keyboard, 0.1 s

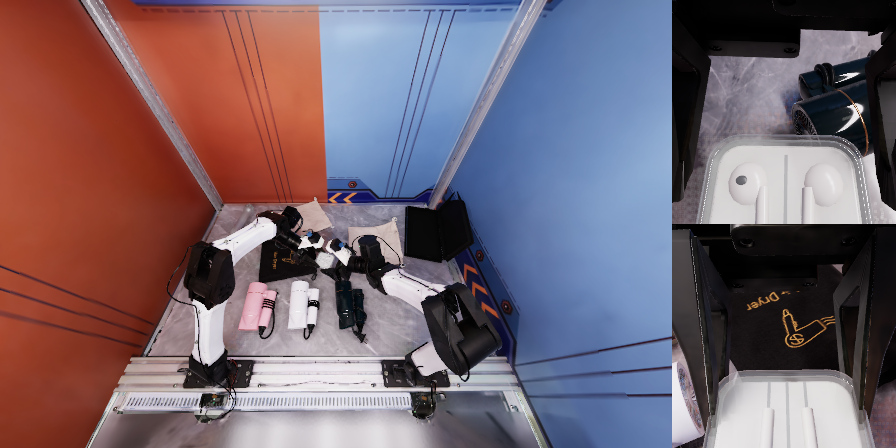R -30 658 379, -85 40 34, 37 0 93, 84. L -66 660 391, 80 53 -29, -33 -1 -94, 57. Camera 793, 0 76 65, 100 1 0

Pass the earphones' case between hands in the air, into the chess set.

R> x35 L> x10
